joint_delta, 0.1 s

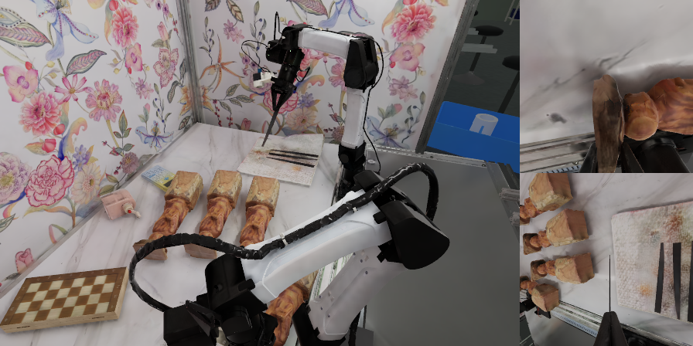R joints -23 94 96 -92 -30 -15, 292 -339 238, 20 45 -87, -9 -88 -47, 2. L joints 33 66 41 -72 0 41, 107 375 76, -11 -8 -99, -13 -99 9, 21. Camera 11 595 675, 28 -75 -59, -94 -34 -1

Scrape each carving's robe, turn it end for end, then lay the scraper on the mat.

R500500500500500500498 L502499505563493487479
